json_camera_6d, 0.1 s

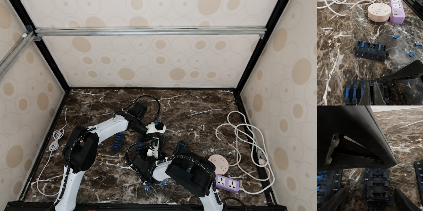R -16 223 959, 19 -42 89, 98 18 -12, 75. L 7 171 943, 79 52 34, -25 76 -60, 4. Camera 929, -1 -62 -79
{"right": {"position": [-0.016, 0.223, 0.959], "rotation": [0.114, -0.889, -0.443, 0.975, 0.185, -0.120], "gripper": 0.075}, "left": {"position": [0.007, 0.171, 0.943], "rotation": [0.567, -0.385, -0.728, -0.246, 0.764, -0.596], "gripper": 0.004}}

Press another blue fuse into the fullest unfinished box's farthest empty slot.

{"right": {"position": [-0.005, 0.235, 0.967], "rotation": [0.070, -0.903, -0.424, 0.975, 0.152, -0.163], "gripper": 0.076}, "left": {"position": [0.005, 0.175, 0.952], "rotation": [0.597, -0.369, -0.712, -0.230, 0.772, -0.593], "gripper": 0.000}}
